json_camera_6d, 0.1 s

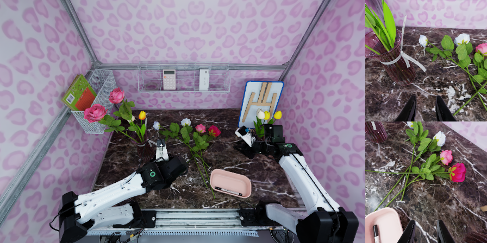R 276 121 766, -58 5 81, 64 -59 49, 26. L -99 155 721, -18 -33 93, 98 -9 16, 27. Camera 885, -1 -63 -77
{"right": {"position": [0.276, 0.121, 0.766], "rotation": [-0.508, -0.803, -0.312, 0.638, -0.594, 0.490], "gripper": 0.026}, "left": {"position": [-0.099, 0.155, 0.721], "rotation": [-0.028, -0.938, -0.345, 0.983, -0.087, 0.159], "gripper": 0.027}}

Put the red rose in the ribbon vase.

{"right": {"position": [0.276, 0.122, 0.766], "rotation": [-0.508, -0.803, -0.312, 0.638, -0.594, 0.490], "gripper": 0.027}, "left": {"position": [-0.050, 0.156, 0.742], "rotation": [0.109, -0.984, -0.139, 0.993, 0.101, 0.065], "gripper": 0.027}}
